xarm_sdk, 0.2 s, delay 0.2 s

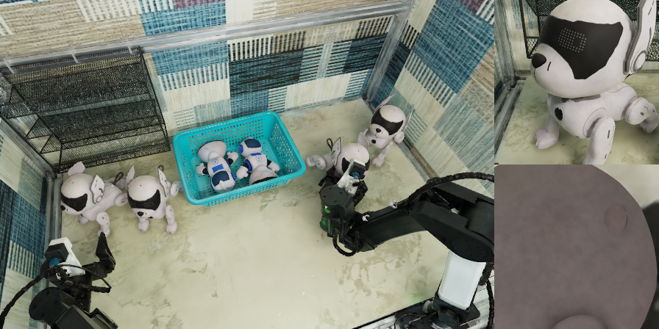R 393 -241 103, 74 -66 -9, -67 -73 -13, 71. L 406 469 117, 99 -7 -10, -7 -100 2, 91. Camera 35 182 823, 54 -19 -82, -32 -95 1
right.set_servo_cartesian([393.3, -240.7, 102.7, -125.8, -81.0, -96.4])
right.set_gripper_position(656)
left.set_servo_cartesian([405.7, 469.2, 117.3, 167.9, -83.9, 7.9])
left.set_gripper_position(836)

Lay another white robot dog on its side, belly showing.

right.set_servo_cartesian([391.4, -242.5, 99.3, -140.1, -82.5, -82.7])
right.set_gripper_position(287)
left.set_servo_cartesian([405.6, 469.2, 117.2, 167.7, -83.9, 8.0])
left.set_gripper_position(850)
